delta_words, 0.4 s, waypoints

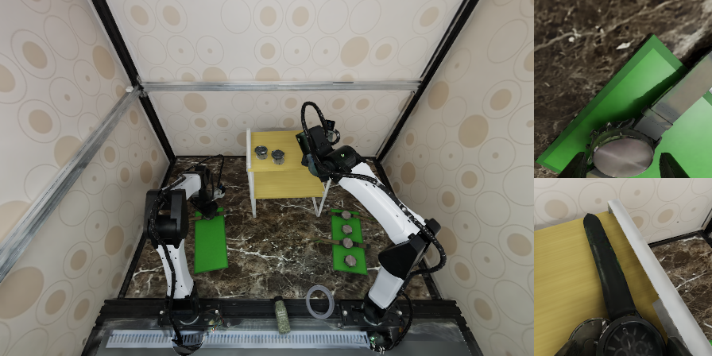R 186 524 544, 23 54 81, 96 2 -29, 58. L -256 847 495, 0 100 -1, 79 -1 -61, 50. Camera 876, 1 77 64, 100 -1 0

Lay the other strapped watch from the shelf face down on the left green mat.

R right 0 tipaway 0 close 6 L right 0 tipaway 0 close 1
